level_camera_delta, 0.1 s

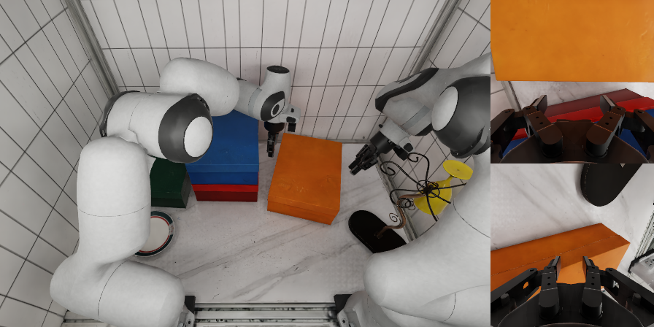R 402 731 586, -55 81 -22, -24 -40 -88, 35. L 105 730 691, 2 100 -5, -24 -4 -97, 81. Camera 881, 0 77 64, 100 1 0

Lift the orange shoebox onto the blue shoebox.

R503503505500498499500 L499501498503501501501
